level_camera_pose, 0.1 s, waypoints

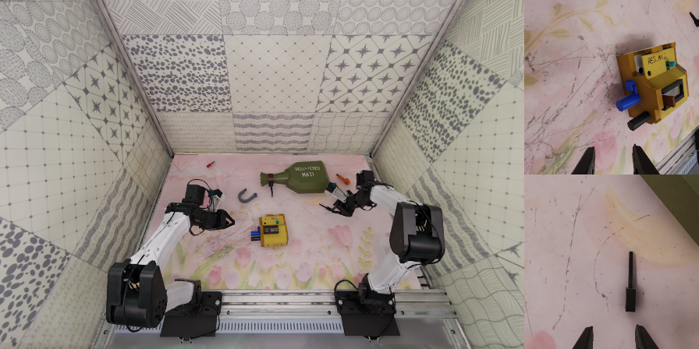R 326 822 484, -42 87 25, 56 3 83, 32. L -127 755 376, 60 76 24, 80 -58 -18, 30. Camera 882, 0 77 63, 100 0 0
R582706371458587525556503583032 L468689344560576524580442482030

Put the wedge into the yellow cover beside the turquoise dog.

R584707374460587529560500580031 L468689344560576525580443482030
